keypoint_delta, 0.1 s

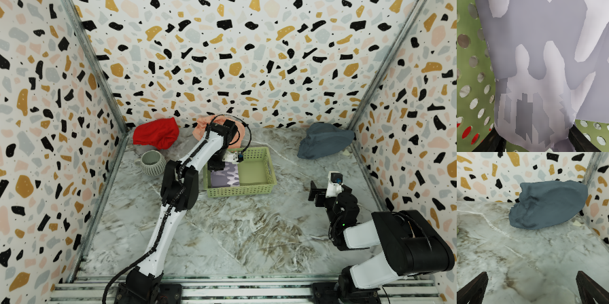R 378 771 489, 8 25 97, 100 -7 -7, 94. L -57 824 617, -21 96 20, 9 23 -97, 56. Camera 881, 1 77 64, 100 -1 0

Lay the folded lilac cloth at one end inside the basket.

R500500500500500500500500500 L498502499497498505500501495
